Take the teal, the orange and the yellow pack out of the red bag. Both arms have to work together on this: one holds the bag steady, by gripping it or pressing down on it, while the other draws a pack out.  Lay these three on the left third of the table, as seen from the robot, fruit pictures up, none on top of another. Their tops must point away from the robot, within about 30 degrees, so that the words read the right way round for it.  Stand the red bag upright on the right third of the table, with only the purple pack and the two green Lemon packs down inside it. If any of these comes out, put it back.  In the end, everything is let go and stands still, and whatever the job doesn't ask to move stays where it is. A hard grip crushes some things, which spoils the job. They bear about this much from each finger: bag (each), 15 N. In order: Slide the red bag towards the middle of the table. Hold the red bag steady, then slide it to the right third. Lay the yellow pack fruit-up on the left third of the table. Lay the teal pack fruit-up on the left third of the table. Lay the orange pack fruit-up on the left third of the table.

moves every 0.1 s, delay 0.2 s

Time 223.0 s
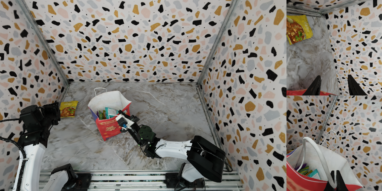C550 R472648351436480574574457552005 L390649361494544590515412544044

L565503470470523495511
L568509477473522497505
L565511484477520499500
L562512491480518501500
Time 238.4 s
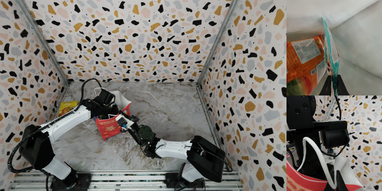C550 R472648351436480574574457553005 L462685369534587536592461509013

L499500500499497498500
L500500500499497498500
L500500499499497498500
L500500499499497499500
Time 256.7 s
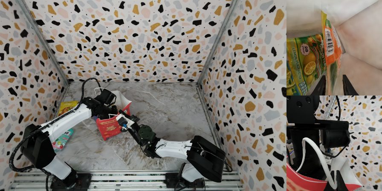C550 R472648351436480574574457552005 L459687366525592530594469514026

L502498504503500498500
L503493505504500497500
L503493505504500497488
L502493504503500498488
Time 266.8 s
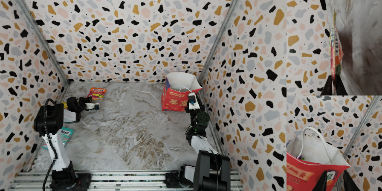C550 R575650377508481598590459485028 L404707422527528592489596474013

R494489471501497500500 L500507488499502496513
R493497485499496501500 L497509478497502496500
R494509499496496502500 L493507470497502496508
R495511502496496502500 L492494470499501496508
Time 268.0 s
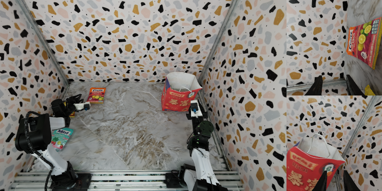C550 R573647368505481598590459487028 L397685405528521594508597476039

L504517494492502495500
L504514495493502496500
L503512496495501496500
L502509497496501497500
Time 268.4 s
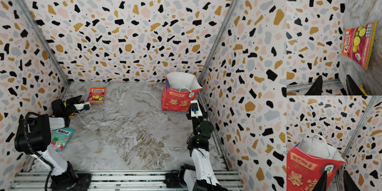C550 R573647368505481598590459487028 L398688404529525592511595471039

L501505499
L500503500
hold
hold
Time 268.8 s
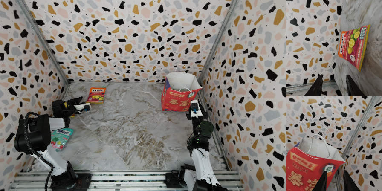C550 R573647368505480598590459487028 L399690403531528591513594467039

hold
hold
L500498501
L500498501
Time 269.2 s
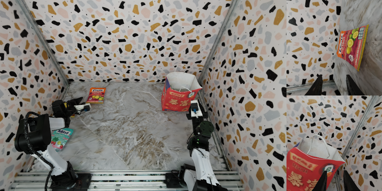C550 R573647368505480598590459487028 L399690403531528591513593467039

L499498501
L499498501
L499498501
L500498501
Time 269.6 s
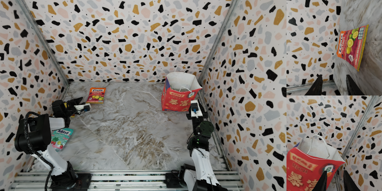C550 R573647368505480598590459487028 L399690403531528591513593467039

L500498501
L500498501
L500498501
L500498501
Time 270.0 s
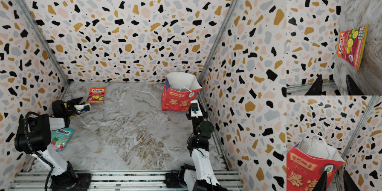C550 R573647368505480598590459487028 L399690403531528591513593467039

L500498501
L500498501
L500498501
hold
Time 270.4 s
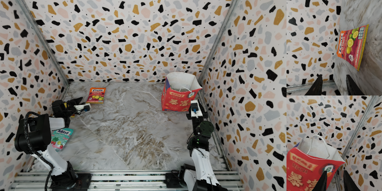C550 R573647368505480598590459487028 L399690403531528591513593467039

done
